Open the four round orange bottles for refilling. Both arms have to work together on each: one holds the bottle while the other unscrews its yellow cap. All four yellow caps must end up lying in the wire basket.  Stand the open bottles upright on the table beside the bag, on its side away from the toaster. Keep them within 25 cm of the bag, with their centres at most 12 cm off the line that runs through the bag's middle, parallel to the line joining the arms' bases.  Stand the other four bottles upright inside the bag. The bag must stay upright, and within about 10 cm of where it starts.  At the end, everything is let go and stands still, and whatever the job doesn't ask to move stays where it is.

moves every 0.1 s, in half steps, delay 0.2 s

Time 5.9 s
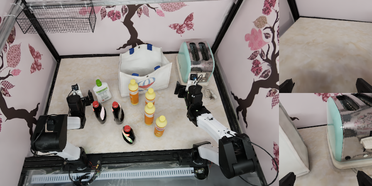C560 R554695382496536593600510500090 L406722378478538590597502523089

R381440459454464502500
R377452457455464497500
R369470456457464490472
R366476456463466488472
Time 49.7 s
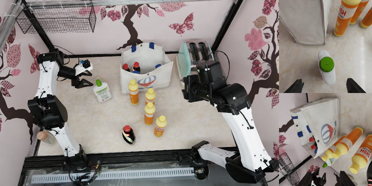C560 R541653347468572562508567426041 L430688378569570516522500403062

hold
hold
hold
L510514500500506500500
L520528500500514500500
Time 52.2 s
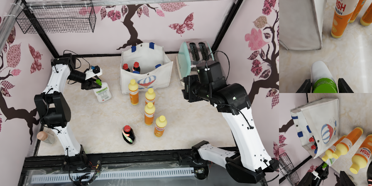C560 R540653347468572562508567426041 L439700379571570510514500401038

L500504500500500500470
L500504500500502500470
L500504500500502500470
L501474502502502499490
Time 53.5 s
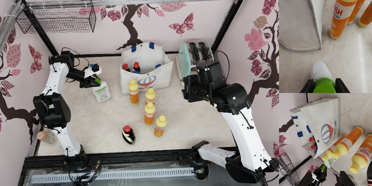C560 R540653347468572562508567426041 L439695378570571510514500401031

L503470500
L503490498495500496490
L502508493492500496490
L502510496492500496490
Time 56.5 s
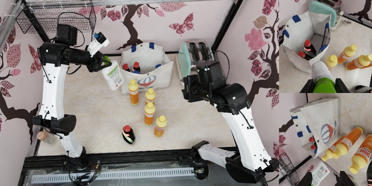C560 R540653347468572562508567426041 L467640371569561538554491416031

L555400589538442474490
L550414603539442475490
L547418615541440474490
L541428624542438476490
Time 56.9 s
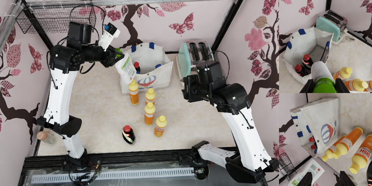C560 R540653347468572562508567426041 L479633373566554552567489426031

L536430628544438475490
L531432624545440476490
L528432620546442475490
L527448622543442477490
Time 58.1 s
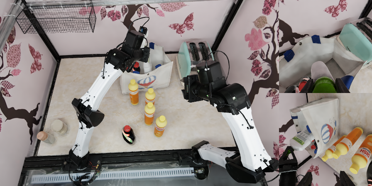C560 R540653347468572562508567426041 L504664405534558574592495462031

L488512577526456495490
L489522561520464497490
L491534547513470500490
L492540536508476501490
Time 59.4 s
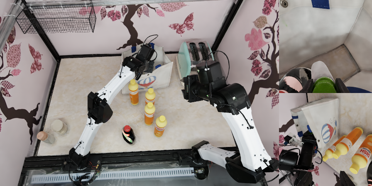C560 R540653347468572562508567426041 L506696409520574564596498472031

L488474534521484502490
L487476530518486501490
L488478524516490501490
L490482517510494500490
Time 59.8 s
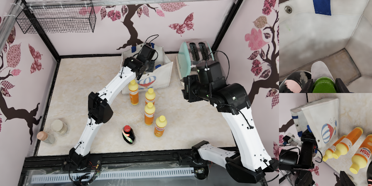C560 R540653347468572562508567426041 L506694411517570569597500476031

L494486509507496500490
L498486504
L501488502
L500490500
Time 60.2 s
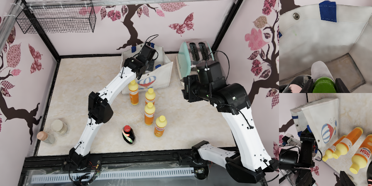C560 R540653347468572562508567426041 L505694413514567573598502479031

L499492498
L499492496
L499492496
L500492497
L500488497
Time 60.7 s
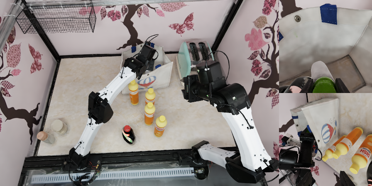C560 R540653347468572562508567426041 L505694414514567573598502479031

L500488497
L500488497
L499488498
L500498497497502500490
L500508497493502500490
L502512499493502498490
L506516501
L504542502493500500490
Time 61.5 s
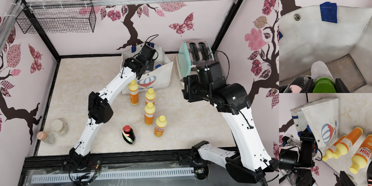C560 R540653347468572562508567426041 L505692413515567573598501479031

L500556500490500503490
L494594489480500510490
L490622480470502517490
L492608479472502516490
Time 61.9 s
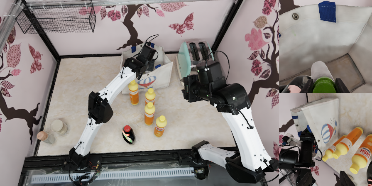C560 R540653347468572562508567426041 L505696413515568572598501479031

L496590481475504514490
L495586484477502512490
L495586484477504512490
L495586484477504512490
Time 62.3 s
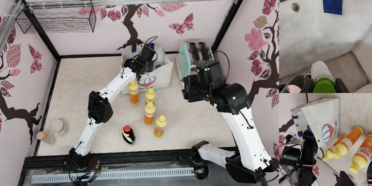C560 R540653347468572562508567426041 L504698413513570570598502480031

L497586482477504512490
L501542492489502506514
L506498501500500497512
L502474496505500496511
L501450492508500497500
L499426486510500497500
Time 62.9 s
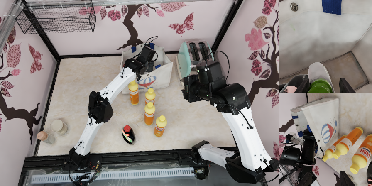C560 R540653347468572562508567426041 L505698414514570570598501479042

L497402480515500496500
L493418478512500499500
L489440478507500502500
L485456484
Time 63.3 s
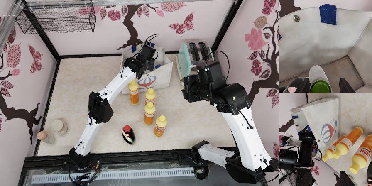C560 R540653347468572562508567426041 L506691413516566573598499479042

L485466486
L486470485
L486470485
L488470487
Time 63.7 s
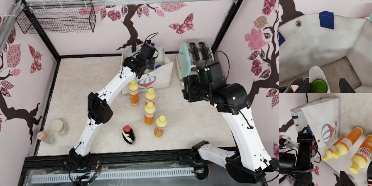C560 R540653347468572562508567426041 L506690413516565574598500479042

L493474490
L495486494
L497502500
L498512501
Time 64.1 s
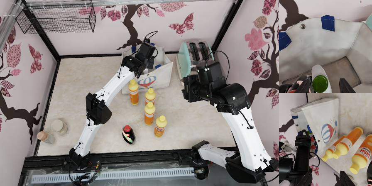C560 R540653347468572562508567426041 L505684411516564575598500479042

L500514503
L500512503
L500510503
L500512503
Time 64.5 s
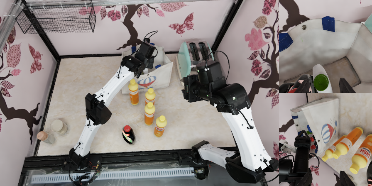C560 R540653347468572562508567426041 L504684411516564575598501479042

L500510503
L500510503
L501510502
L501510502
R490504493502488493500 L499490498500500500500
R478510487505474486500 L494470495
R458520474510452473500 L488448491506500495500
R446526465515436464500 L483440490511500494500
R436530458520422457500 L476462485509500498500
R435530457527416452500 L474446485514500495500
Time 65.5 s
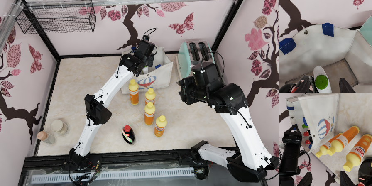C560 R534656343463574555530566431041 L504680410516563576598501479042

R435530457531412452500 L466430485517498492500
R434530459534408452500 L462424486520498490500
R432534463535408453520 L452428486520496493500
R431534465536406455520 L444436482516496495500
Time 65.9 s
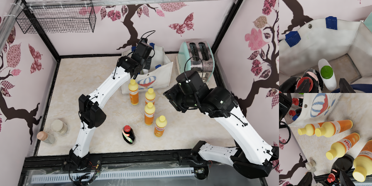C560 R521662334455577544570562463041 L499678406516563576598502478042

R429536463537404459511 L437438480516494495500
R429534463538404461500 L431442475515494496500
R428536461541402464500 L423442471514492495500
R425538461540400467500 L416440468514490495500
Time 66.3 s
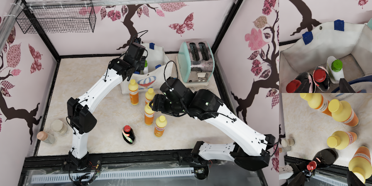C560 R510668327452581533588547512061 L490673401514560579598503480042

R425542461541400471500 L408440464514488495500
R425542461540398473500 L401446459514488495500
R427542460538400477500 L389452453514486495500
R431540462536404481500 L381456449514486495500
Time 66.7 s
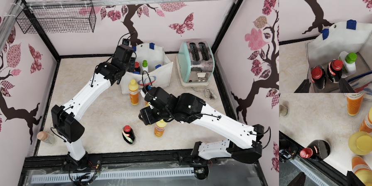C560 R498675319452584523574526562061 L476668394510558581599504486042

R440534467532416486500 L372460446514484495500
R448528471527426490500 L367464443512484496500
R458522477522440493500 L365474441509486496500
R464520479518450494500 L370482440509488496500
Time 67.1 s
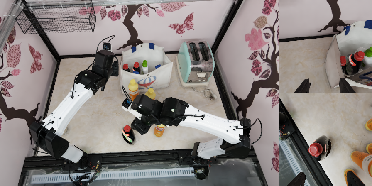C560 R489681314452586515542507591061 L454664385501554584600504496042

R478512484510468497500 L374488442506490495500
R487508490504480499500 L379492443505492496500
R494502495500490500500 L383492448505492496500
R496504495 L387498447503494498500
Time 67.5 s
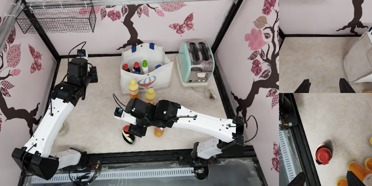C560 R485683312451586512524499597061 L429661375491551585600502509042

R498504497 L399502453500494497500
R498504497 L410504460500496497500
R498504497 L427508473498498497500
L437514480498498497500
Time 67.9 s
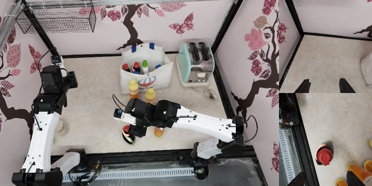C560 R484683312451586511521499598061 L407660367481549585598501521042

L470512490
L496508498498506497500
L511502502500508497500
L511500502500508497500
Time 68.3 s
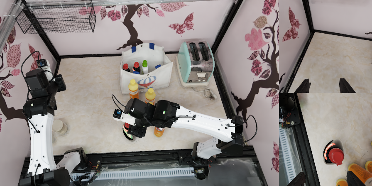C560 R484684312451587510521500598061 L397662364477551583597501526042

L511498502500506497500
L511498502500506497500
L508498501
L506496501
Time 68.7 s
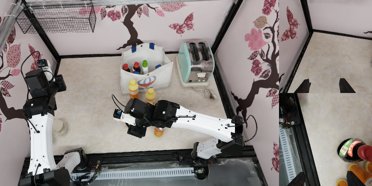C560 R484684311451587510521500598061 L398662364479551583597501524042

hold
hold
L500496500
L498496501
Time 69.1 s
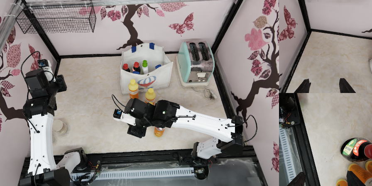C560 R484684311451587510521500598061 L399662364480551584597500523042

L498496501
L498496501
L498496501
L498496501
L498496501
R504494522
R507490542502498499500
R511480574
R513472590503492498500
R512480586503490498500
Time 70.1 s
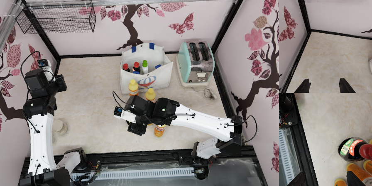C560 R485684318452587511523500597061 L399662364480551584597500523042

R511494572502486499500
R511514547497488500500
R505522534496492501500
R501512514497494502500
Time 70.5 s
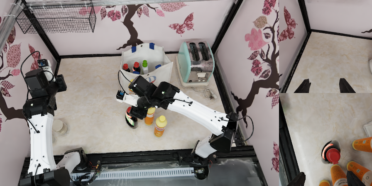C560 R487682333452587513523499597061 L399662364480551584597500523042

R497508502498494501500
R496506495498494501500
R496506495
R498506497
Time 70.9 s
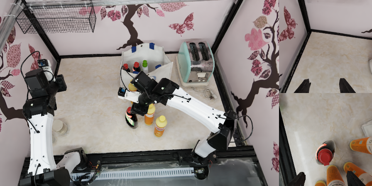C560 R487683336452587512523499597061 L399662364480551584597500523042

R499508496
R499506496
R500504497
hold
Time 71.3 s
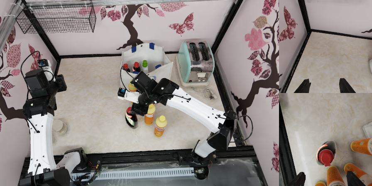C560 R487684335451587511521500598061 L399662364480551584597500523042

hold
hold
R495518504500494500500
R490534507500486500500
R484548509500486500500
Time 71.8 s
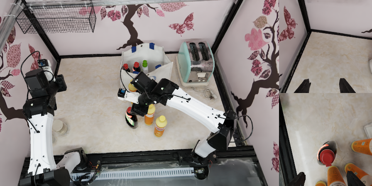C560 R487684335451587510520500598061 L399662364480551584597500523042

R479552508500486500500
R475544506502490503500
R475534506502494503500
R476524505504496505500
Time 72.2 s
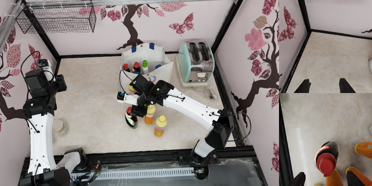C560 R485693336452588505514501599061 L399662364480551584597500523042

R478518504
R486510501502498503489
R490504500501498502489
R493500498501498502493
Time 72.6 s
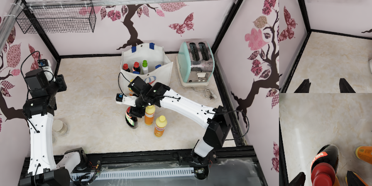C560 R483697337451587506513501599057 L399662364480551584597500523042

R495500496
R496500495
R496500495
R498500494500500500488
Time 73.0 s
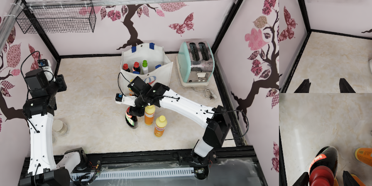C560 R482697338450587507513500599050 L399662364480551584597500523042

R498502494500500500488
R498502494500500500493
hold
hold
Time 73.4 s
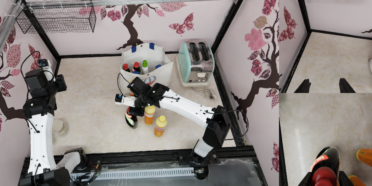C560 R482698337450587506512500599038 L399662364480551584597500523042

hold
R501498502500500500462
R501498502500500500462
R501496502500502500471
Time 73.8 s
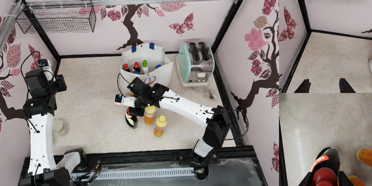C560 R482698337450587506512500599030 L399662364480551584597500523042

R501496502500500500473
R501496502500500500474
R501496502500502500474
R496466505502500503490
R492434506504500509490
R492436506504500509490
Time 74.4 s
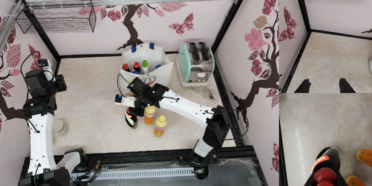C560 R482698337451587506512500599027 L399662364480551584597500523042

R486438508507500512490
R483448510508500514490
R483456510508500514490
R480456510508500517490
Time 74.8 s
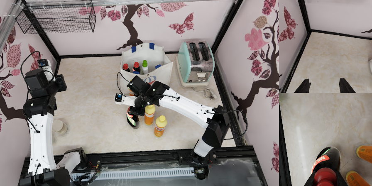C560 R483695336453588504512501599027 L399662364480551584597500523042

R478454511508500517490
R483446510505500514490
R489440506502500506490
R496458501
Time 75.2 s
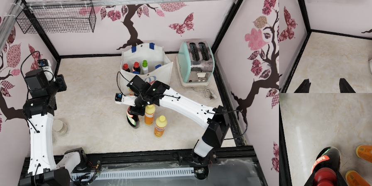C560 R483693337452587506512500599027 L399662364480551584597500523042

R502486496
R508514494494500495490
R508520491492500493490
R504514495
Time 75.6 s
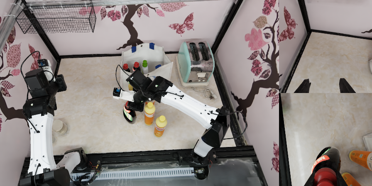C560 R481685338449586508512499599027 L399662364480551584597500523042

R500512497
R499510498
R500508497
R500506497
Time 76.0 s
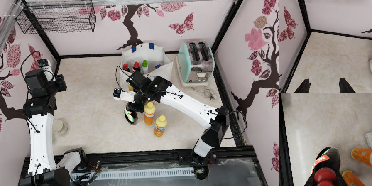C560 R482686337451587507513500599027 L399662364480551584597500523042

R500506497
R500506497
R502504499
hold
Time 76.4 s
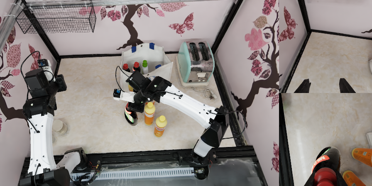C560 R482687337451587506512501599027 L399662364480551584597500523042

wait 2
R498476501
R498452501
R501422502501502502490
R502398503501506504490
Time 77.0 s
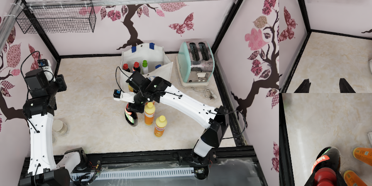C560 R482686337452587505512501599026 L399662364480551584597500523042

R515384504499518506490
R528384504495528506490
R548380511492548509490
R567376522490564513490
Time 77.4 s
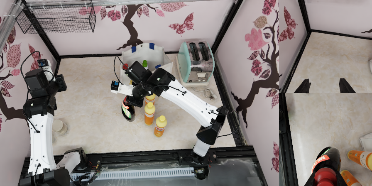C560 R480668338446583509517501599026 L399662364480551584597500523042

R587374542494578519490
R602374558499588526490
R602386586507586530490
R598392609517582532490
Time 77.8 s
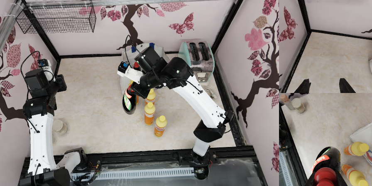C560 R490647343441577525547508588026 L399662364480551584597500523042

R590416630525570526490
R584436642529560518490
R568454657534548512490
R555454669542540509490
